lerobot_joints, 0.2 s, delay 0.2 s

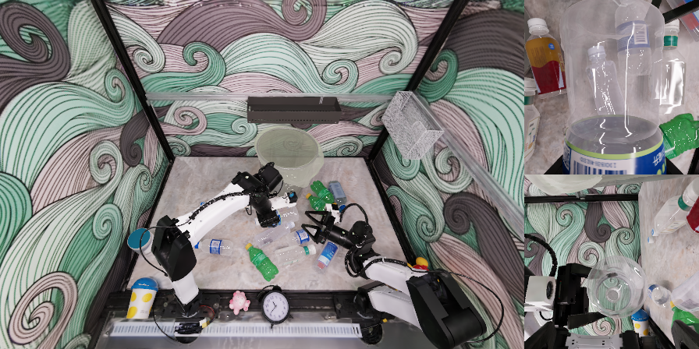R joints 18 67 9 57 -43 90, 246 -107 185, 50 87 -2, -2 -1 -100, 91. L joints -42 99 93 -67 11 31, 257 19 187, 8 -34 -94, -97 -25 1, 62. Camera -129 54 890, 65 0 -76, 0 -100 0
{"right_j1.pos": 17.6, "right_j2.pos": 67.2, "right_j3.pos": 8.9, "right_j4.pos": 56.7, "right_j5.pos": -42.9, "right_j6.pos": 90.4, "right_grip.pos": 96, "left_j1.pos": -42.0, "left_j2.pos": 99.5, "left_j3.pos": 92.8, "left_j4.pos": -66.6, "left_j5.pos": 11.4, "left_j6.pos": 30.8, "left_grip.pos": 65}

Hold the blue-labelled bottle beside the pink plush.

{"right_j1.pos": 27.5, "right_j2.pos": 84.1, "right_j3.pos": 18.1, "right_j4.pos": 64.2, "right_j5.pos": -33.0, "right_j6.pos": 90.9, "right_grip.pos": 98, "left_j1.pos": -42.0, "left_j2.pos": 99.5, "left_j3.pos": 92.8, "left_j4.pos": -66.6, "left_j5.pos": 11.4, "left_j6.pos": 30.8, "left_grip.pos": 22}
